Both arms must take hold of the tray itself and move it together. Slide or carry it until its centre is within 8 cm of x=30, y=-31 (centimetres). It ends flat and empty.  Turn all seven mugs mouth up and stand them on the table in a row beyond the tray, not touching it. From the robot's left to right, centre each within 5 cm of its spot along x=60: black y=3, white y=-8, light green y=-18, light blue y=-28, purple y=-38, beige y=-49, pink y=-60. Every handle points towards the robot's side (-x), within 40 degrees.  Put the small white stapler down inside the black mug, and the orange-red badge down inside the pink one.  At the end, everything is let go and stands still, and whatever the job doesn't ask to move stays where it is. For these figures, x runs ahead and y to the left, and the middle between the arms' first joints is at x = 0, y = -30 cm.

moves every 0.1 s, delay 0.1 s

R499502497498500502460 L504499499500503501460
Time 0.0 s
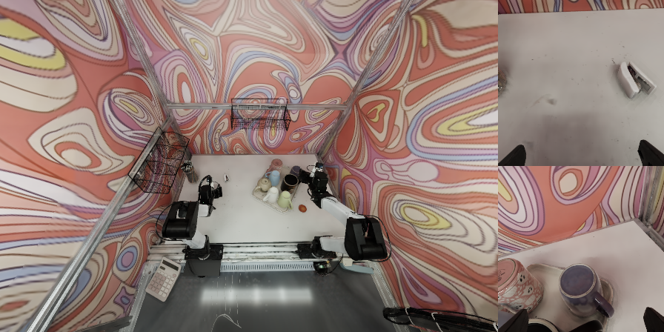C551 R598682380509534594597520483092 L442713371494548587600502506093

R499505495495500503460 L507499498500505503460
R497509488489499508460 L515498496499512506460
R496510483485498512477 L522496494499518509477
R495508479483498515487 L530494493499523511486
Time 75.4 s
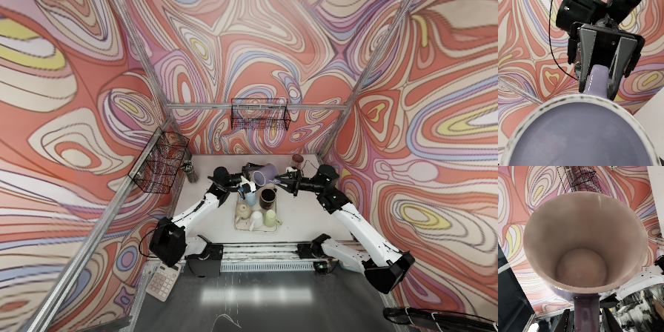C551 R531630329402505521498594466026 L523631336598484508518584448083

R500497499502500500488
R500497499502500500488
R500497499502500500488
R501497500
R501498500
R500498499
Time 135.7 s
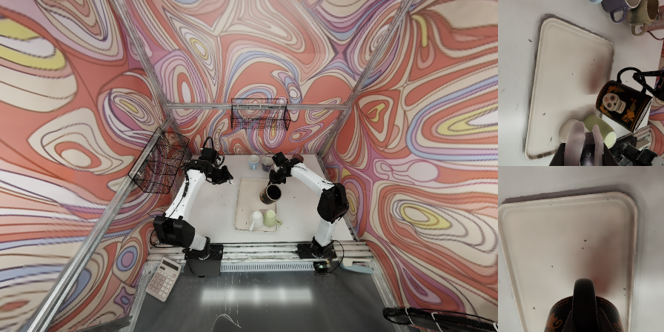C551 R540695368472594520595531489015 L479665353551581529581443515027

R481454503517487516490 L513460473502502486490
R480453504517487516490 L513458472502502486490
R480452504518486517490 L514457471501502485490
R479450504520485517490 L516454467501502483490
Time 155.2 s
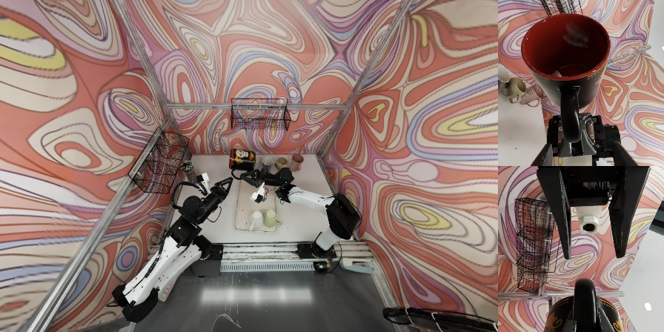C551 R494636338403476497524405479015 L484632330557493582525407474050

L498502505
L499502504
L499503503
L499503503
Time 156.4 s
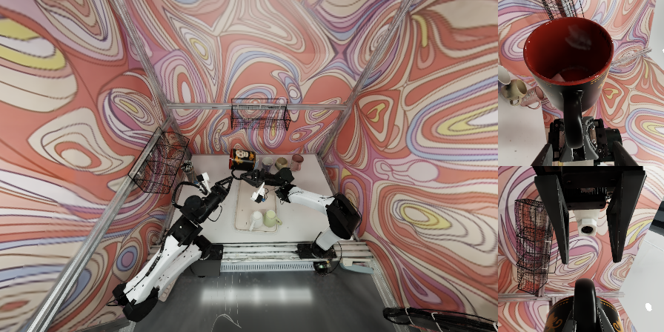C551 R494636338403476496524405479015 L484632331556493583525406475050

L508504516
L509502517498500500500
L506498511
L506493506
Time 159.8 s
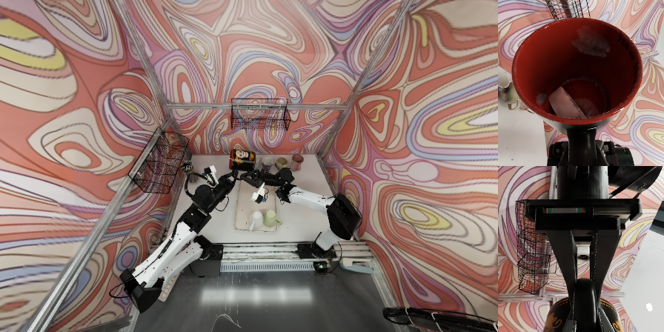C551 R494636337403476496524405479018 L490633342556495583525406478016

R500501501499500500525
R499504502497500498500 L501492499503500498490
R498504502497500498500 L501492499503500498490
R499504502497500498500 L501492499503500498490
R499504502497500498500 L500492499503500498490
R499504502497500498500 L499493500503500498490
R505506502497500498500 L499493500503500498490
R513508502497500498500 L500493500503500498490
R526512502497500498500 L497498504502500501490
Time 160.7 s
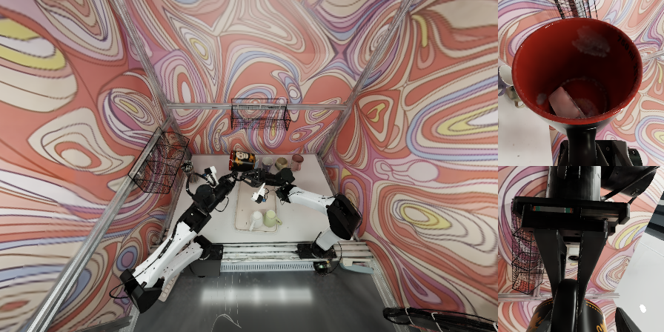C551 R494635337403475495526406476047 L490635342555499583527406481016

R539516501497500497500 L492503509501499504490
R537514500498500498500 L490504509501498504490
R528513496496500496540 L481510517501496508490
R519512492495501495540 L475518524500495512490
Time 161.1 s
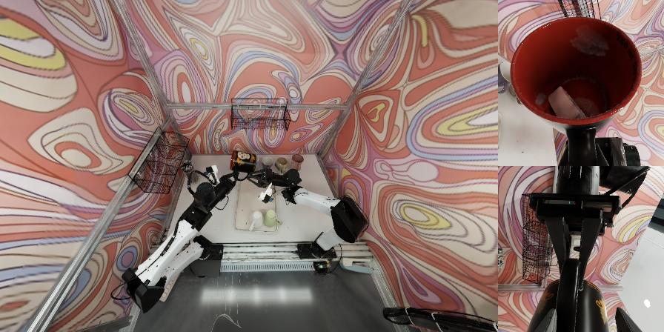C551 R504637339403476499524406476057 L490638344557502582530407481016

R513525492490501490526 L475520525500497514490
R505541497484502485507 L479517523502500514490
R499551502480504481500 L484512519504504514490
R496556503478506479500 L485508520505505514490
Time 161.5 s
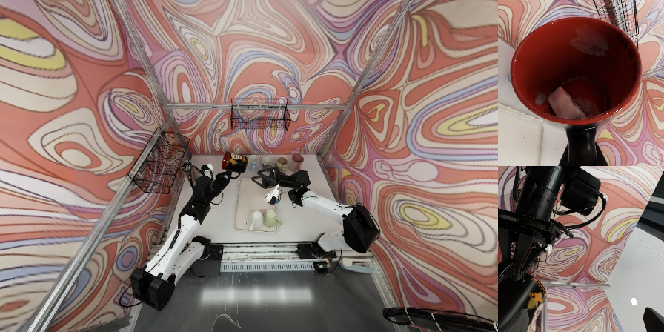C551 R510631335403474500525407472092 L480648354548516586545411492016

R496552505480506482500 L492499513506505510490
R495554503479506482500 L491498514506505510490
R495557502478507480500 L489496516507505511490
R495559499477507479500 L484497523508504513490
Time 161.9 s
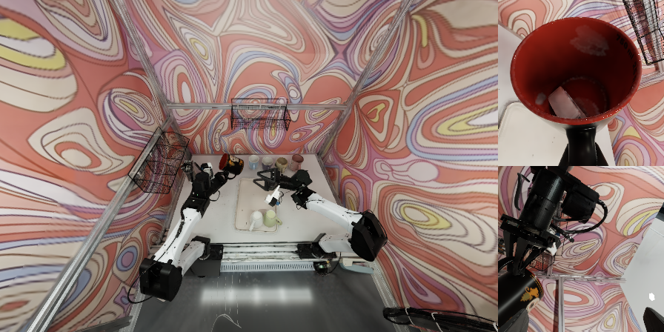C551 R511635335402484509514403479092 L474659360546528584559419495016

R497553499480506482500 L487490519509502510490
R498554499480506481500 L488486520510503511490
R498557499480506480500 L488482522511504512490
R498557497479507479500 L483485529511503514490
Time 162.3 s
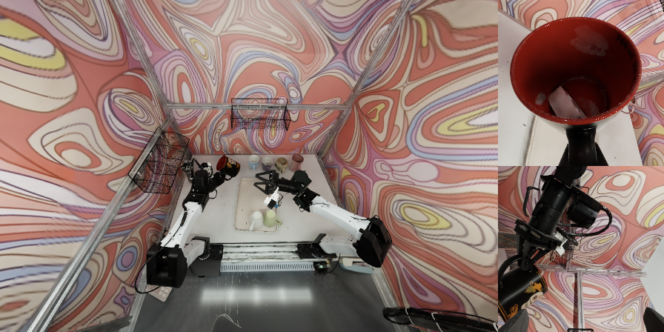C551 R510640334402495517503401489092 L468669366541538583569428499016

R498550497482505482500 L486481524510502510490
R499547496482505482500 L486484524510502511490
R500545495482506482500 L485484527511503512490
R501543493482507481500 L480487533510502515490
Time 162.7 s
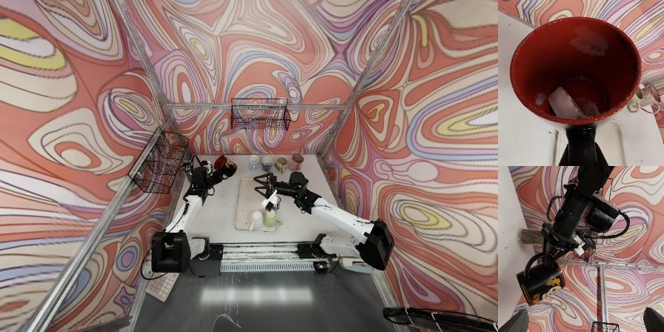C551 R510647334403509523491400500092 L462675372537545581578438499016

R501538493484505484500 L484483527510501511490
R502540494484505484500 L483484528510501512490
R502543493482506483500 L482484530511501513490
R502545490481506482500 L477488537511500515490
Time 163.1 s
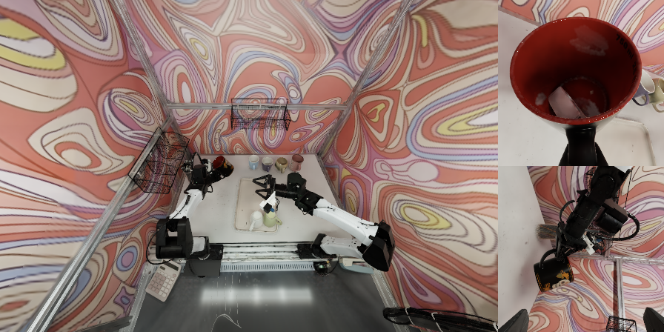C551 R510651333407520529481402508092 L457682378531552580586449500016

R503539491483505485500 L480485530511500512490
R504539492483505484500 L479486531510499513490
R505540491482506483500 L479485533510500514490
R504541488481507482500 L475487540510500516490
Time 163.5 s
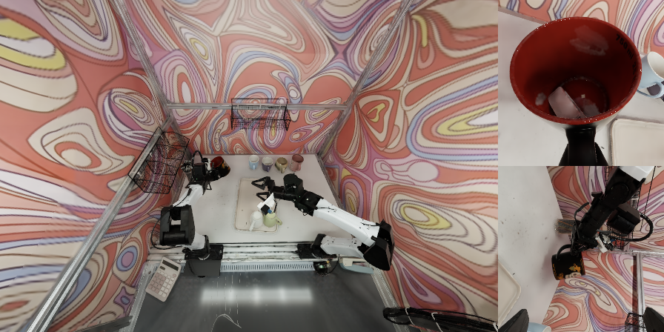C551 R511655332411532533473405517092 L451689384524557578592461500016

R503540489483505484500 L479484533511499512490
R505545490482506483500 L477487532510499513490
R505548491481507482500 L477488534510499514490
R504549489480507480500 L474491541510499516490
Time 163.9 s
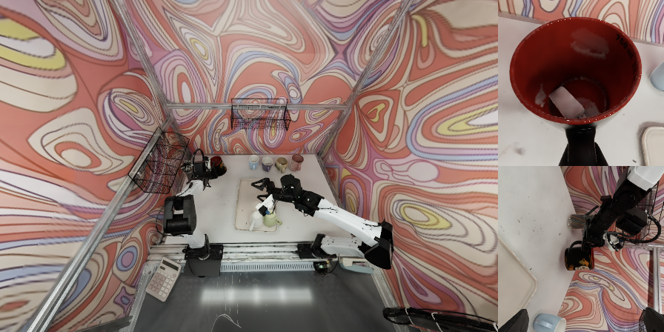C551 R511658330416541536466410526092 L445695391517561577596474500016

R504545490482505483500 L478485535510498513490
R506546489481506482500 L477487533510498513490
R507548487480508480500 L476490534510498513490
R506547486480507480500 L476491537510498513490
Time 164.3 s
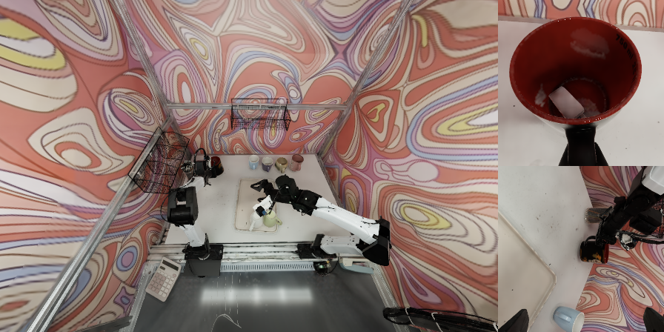C551 R511662329423552537460416537092 L440702398509564576599487499016

R508551484478509478500 L478499532510498511490
R511555484477511475500 L483505525510498508490
R512558481475513473500 L487506518509498504490
R514559480474514471500 L491509512506498502490
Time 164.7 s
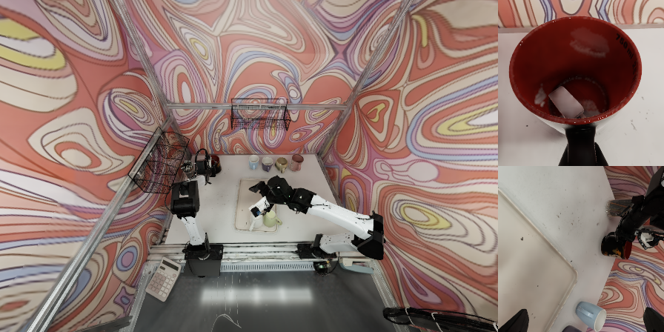C551 R510667328434566535454427550092 L436708405503561579600498498016

R518559480474514470500 L493506506504497500490
R520558479474514470500 L494504501502497499490
R522557477474514470500 L494503499501497499490
R523556474474514469500 L495503498500497499490
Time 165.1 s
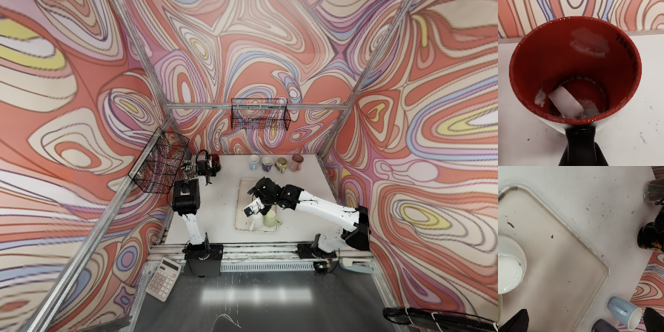C551 R509675326449580531450443565092 L435709408502558582600500498016

R524553474475514469500 L495503498
R525550474476513471500 L495504498
R527544475479511474500 L495503498
R528540475480509476500 L495503498
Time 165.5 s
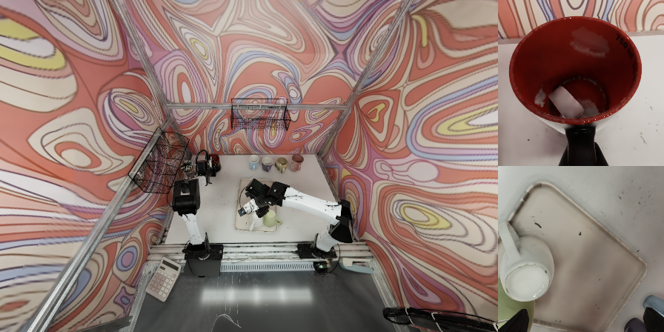C551 R509684323469593521451465580092 L435709408502557582600500498016

R526535475482508477500 L496503498
R524534476483507478500 L497503498
R524533476483506479500 L498503499
R524531477484505480500 L498503499
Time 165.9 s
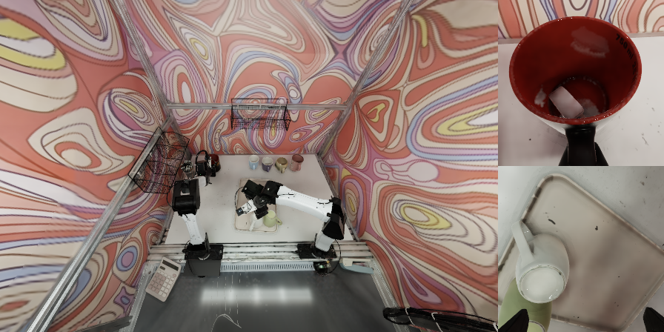C551 R510688322479597515454477586092 L434709408501557582600499499016

R524530477484504481500 L499503498
R523529476484504481500 L499503499
R523527477485503482500 L499503499
R522524477486502484500 L500503499
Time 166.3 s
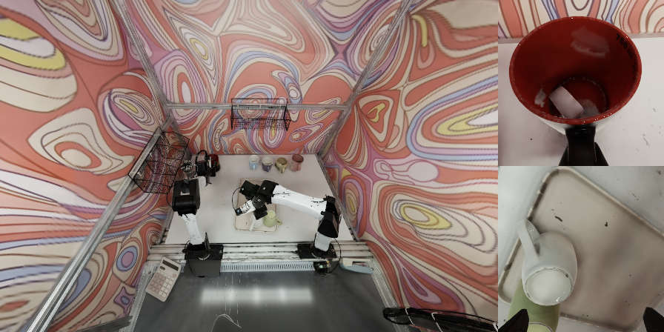C551 R511691322486598512457483588092 L434709408501557582600499500016

R522522477487501486500 L500503499
R522521478488501486500 L500503499
R521521478488500487500 L500503499
R521521478488500487500 L500503499
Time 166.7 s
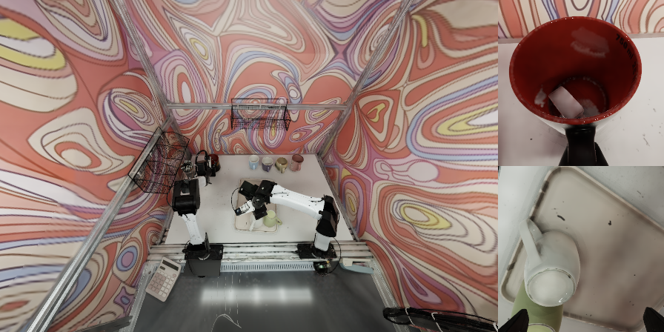C551 R511692321488599510458485589092 L434709408501557582600499500016

R520519480489500487500 L500503499
R519515484491500489500 L500503499
R517510488494500491500 L500503499
R513505492497500494500 L500502499
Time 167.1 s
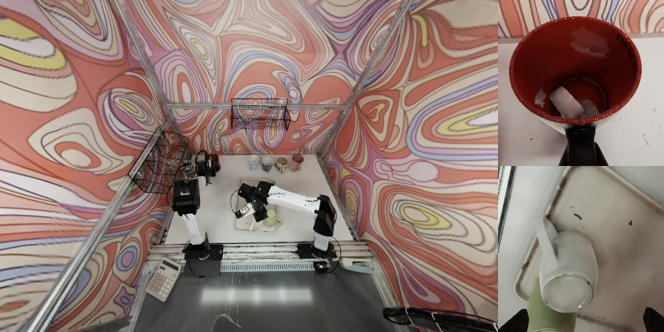C551 R513695318493600504457493590092 L434709408501557582600499500016

R508502496498500497500 L500502499
R504500499 L500502499
L500502499
L500502499
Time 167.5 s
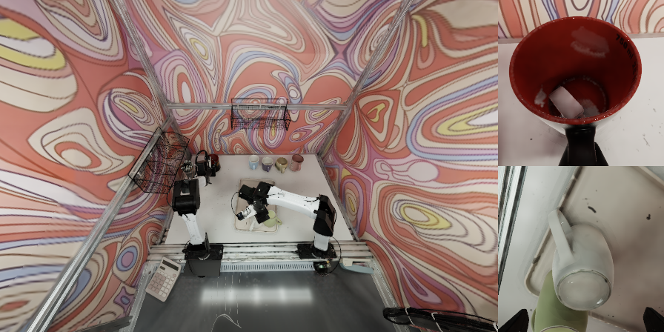C551 R516697316499600500457499590092 L434709408501557582600499500016

R500499502 L500502499
R500499502 L500502499
R500499502 L500502499
R499499502 L500502499
R499499501 L500502499
R499499501 L500502499
R499499501 L500502499
R499499501 L500502499
R499502501 L500502499499500500531
R500505501 L500502499499500500531
R501517501 L500502499499500499525
R500526502501499500500 L504501499
